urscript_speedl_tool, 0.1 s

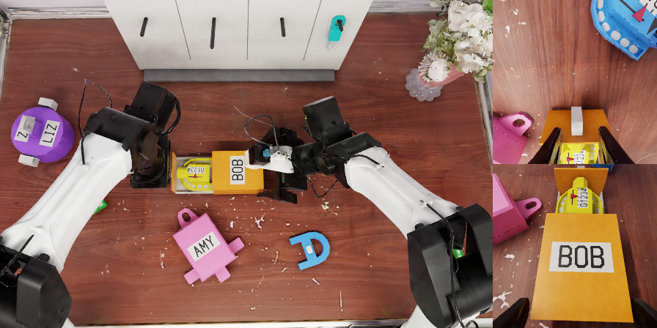R 38 808 188, -75 66 -3, -3 1 100, 95. L -166 788 185, 3 100 3, -2 -3 100, 36. Camera 859, 1 97 24, 100 -1 0

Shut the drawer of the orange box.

speedl(in_tool([-0.002, -0.001, 0.019, 0.00, 0.00, 0.00]), a=5) # right
rq_move(1) # right
speedl(in_tool([-0.001, 0.006, 0.017, 0.01, 0.00, 0.03]), a=5) # left
rq_move(159) # left
